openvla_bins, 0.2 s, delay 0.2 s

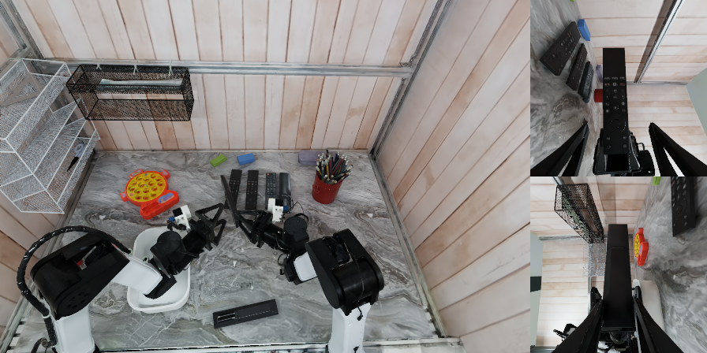R -72 120 861, -86 -40 32, -4 67 74, 40. L -128 113 858, 60 -61 52, 2 -63 -77, 81. Camera 879, 3 -64 -77

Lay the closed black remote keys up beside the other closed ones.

128 128 128 129 127 129 76 128 128 128 128 128 128 221
